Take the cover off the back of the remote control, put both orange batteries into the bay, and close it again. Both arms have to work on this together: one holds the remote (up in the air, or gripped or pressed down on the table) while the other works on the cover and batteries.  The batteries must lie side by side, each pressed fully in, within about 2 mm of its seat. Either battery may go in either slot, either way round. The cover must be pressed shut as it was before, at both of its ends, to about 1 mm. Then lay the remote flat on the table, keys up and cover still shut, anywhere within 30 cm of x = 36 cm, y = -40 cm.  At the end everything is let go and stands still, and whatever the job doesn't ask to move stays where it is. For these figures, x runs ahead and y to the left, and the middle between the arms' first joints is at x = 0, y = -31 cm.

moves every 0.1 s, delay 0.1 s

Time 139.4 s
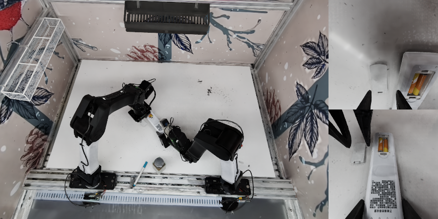C561 R499736350447550568579500562049 L475731361507600499575495567033

R519536485490499485490
R519536485490499485490 L500498499
R519536485490499485490 L499498499
R519536485490499485490 L499498498
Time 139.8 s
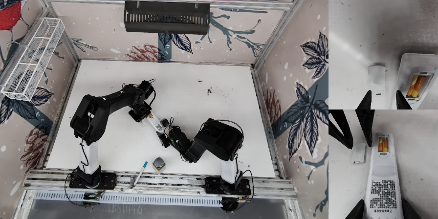C561 R499736350447550568579500562049 L476731362508600500574494567033

R519536485490499485490 L498498498
R519536485490499485490 L498498497
R519536485490499485490 L498498497
R520536485490499485490 L498498497
R519536485490499485490 L499497498
R519536485490499485490 L499497498
R519536485490499485490 L498497498
R519536485490499485490 L499497498
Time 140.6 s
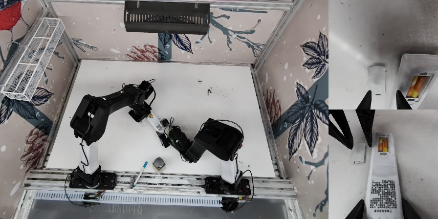C561 R499736350447550568579500562049 L476731362508600500573494568033

R519536485490499485490 L499497498
R520536485490499485490 L499497498
R519536485490499485490 L499497498
R519536485490499485490 L499497498
R519536485490499485490 L499497498
R519536485490499485490 L499497498
R519536485490499485490 L499497498
R519536485490499485490 L499497498
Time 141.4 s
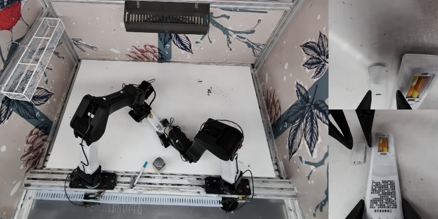C561 R499736350447550568579500562049 L475731362508600500573494568033

R519536485490499485490 L499497499
R519536485490499485490 L500497500
R519536485490499485490 L500497500
R519536485490499485490 L500497500
R519536485490499485490 L500497500
R519536485490499485490 L501500499
R520536485490499485490 L502503498500500501500
R519535485490499485490 L502503499
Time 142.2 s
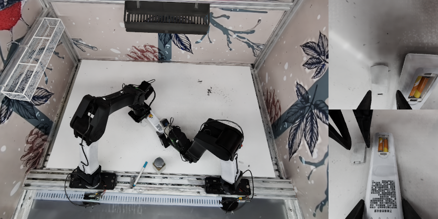C561 R499736350447550568579500562049 L475731361507600499573496568033

R519536485490499485490 L502504500499501501500
R519536485490499485490 L501507500
R519536485490499485490 L501507499
R519536485490499485490 L501510498498501502500
R519536485490499485490 L501513498497501502500
R519536485490499485490 L501513498497501502500
R519536485490499485490 L500516497496501503500
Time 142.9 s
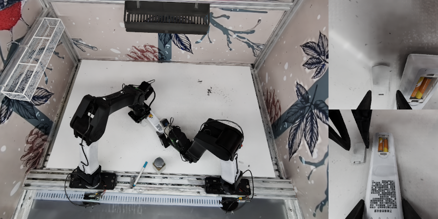C561 R499736350447550568579500562049 L475732361507600499572496569033

R519536485490499485490 L500517496496501503500
R519536485490499485490 L500516497496501503500
R519536485490499485490 L500516497496501503500
R519536485490499485490 L500517496496501503500
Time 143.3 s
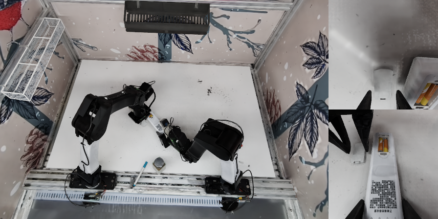C561 R499736350447550568579500562049 L474734360505600497572498569033

R519536485490499485490 L500515497497501502500
R519536485490499485490 L500515497496501502500
R519536485490499485490 L499516497496501503500
R519536485490499485490 L500516496496501503500
